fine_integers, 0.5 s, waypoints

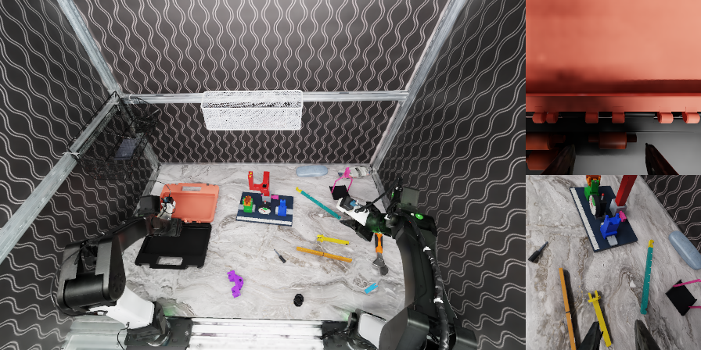R 298 -287 224, 52 54 -66, 84 -47 27, 29. L 352 359 43, 44 0 -90, -1 -100 -1, 60. Camera -82 -44 870, 66 4 -75, 3 -100 -3
29822,-28697,22365,-22528,-15053,-11999,2888,35167,35874,4324,-30569,150,-7077,6022

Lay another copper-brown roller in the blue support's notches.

29804,-28675,22380,-22539,-15040,-11983,2844,35511,35833,2146,-30651,171,-6943,5962
